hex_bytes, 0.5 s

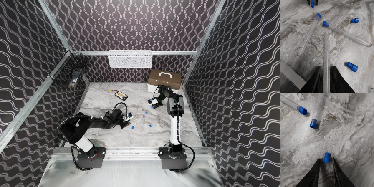R 138 874 541, -45 88 -17, -35 0 94, 30. L -96 875 378, 66 70 26, 37 0 -93, 31. Camera 891, 0 78 63, 100 0 0

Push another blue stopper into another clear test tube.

7F87FE7FD7FA805809F07800800800800800800F48
